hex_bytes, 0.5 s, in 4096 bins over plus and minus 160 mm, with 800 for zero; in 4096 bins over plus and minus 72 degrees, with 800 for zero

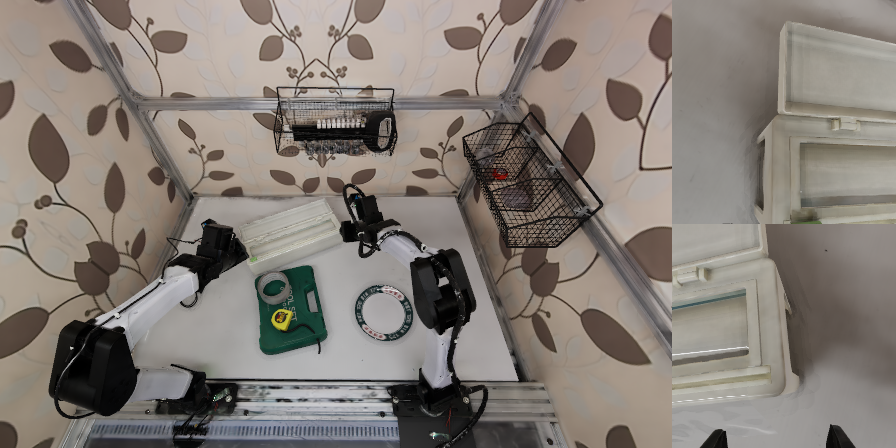R 30 770 588, -37 73 57, 92 24 30, 42. L -314 737 484, -3 74 67, 86 -32 39, 42. Camera 881, -1 78 62, 100 1 0

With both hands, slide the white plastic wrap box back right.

7F283182E80680D80687D8008008008008008008F0
